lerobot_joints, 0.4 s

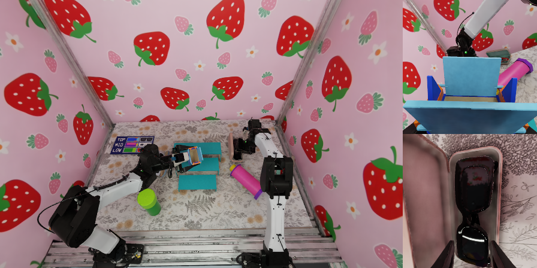R joints 4 138 117 -53 -17 8, 529 -225 51, 27 31 -91, 0 -95 -32, 43. L joints -27 90 49 35 43 34, 344 10 253, 36 -93 -8, -82 -28 -50, 72. Camera -77 -64 900, 64 6 -76, 7 -100 -2
{"right_j1.pos": 4.0, "right_j2.pos": 137.7, "right_j3.pos": 117.2, "right_j4.pos": -52.7, "right_j5.pos": -16.5, "right_j6.pos": 7.8, "right_grip.pos": 45, "left_j1.pos": -26.6, "left_j2.pos": 90.1, "left_j3.pos": 49.4, "left_j4.pos": 34.8, "left_j5.pos": 42.6, "left_j6.pos": 34.4, "left_grip.pos": 74}

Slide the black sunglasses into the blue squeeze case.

{"right_j1.pos": 3.4, "right_j2.pos": 137.1, "right_j3.pos": 118.8, "right_j4.pos": -50.9, "right_j5.pos": -16.9, "right_j6.pos": 7.5, "right_grip.pos": 46, "left_j1.pos": -26.6, "left_j2.pos": 90.1, "left_j3.pos": 49.4, "left_j4.pos": 34.8, "left_j5.pos": 42.6, "left_j6.pos": 34.4, "left_grip.pos": 33}
